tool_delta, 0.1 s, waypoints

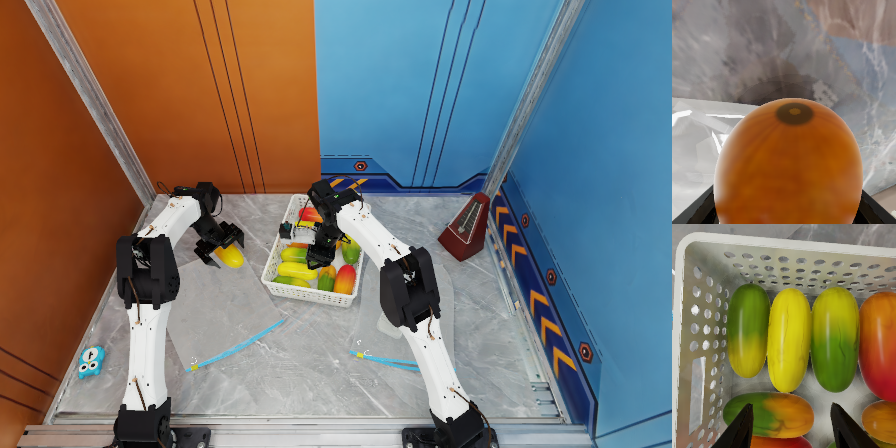R -56 790 560, -37 93 4, 9 -1 100, 57. L -310 863 621, 23 97 2, 70 -18 69, 87. Camera 890, 1 76 65, 100 -1 0

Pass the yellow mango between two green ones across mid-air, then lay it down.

R488500543500499500499 L494500450500501500501
